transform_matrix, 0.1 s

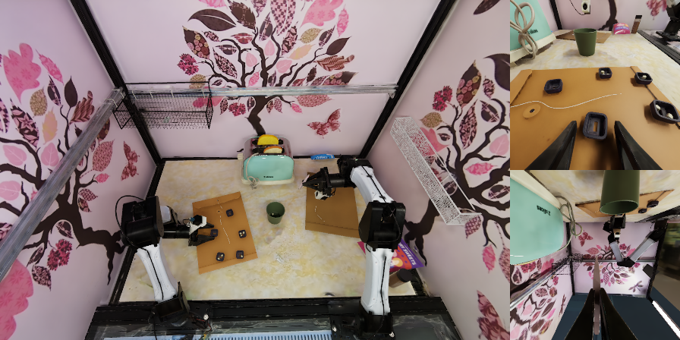R 456 -123 214, -3 98 -18, -100 -3 0, 9. L 300 264 25, 21 -91 -36, -97 -23 0, 51. Camera -85 39 907, 65 5 -76, 8 -100 0
right matrix: 0.007 -0.999 -0.032 0.456 -0.181 -0.033 0.983 -0.123 -0.983 -0.001 -0.181 0.214; gripper: 0.009
left matrix: 0.086 -0.974 0.211 0.300 -0.349 -0.228 -0.909 0.264 0.933 0.005 -0.359 0.025; gripper: 0.051

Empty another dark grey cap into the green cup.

right matrix: 0.009 -0.999 -0.032 0.456 -0.181 -0.033 0.983 -0.123 -0.984 -0.003 -0.181 0.214; gripper: 0.000
left matrix: 0.066 -0.973 0.219 0.302 -0.358 -0.228 -0.905 0.264 0.931 -0.018 -0.364 0.030; gripper: 0.052
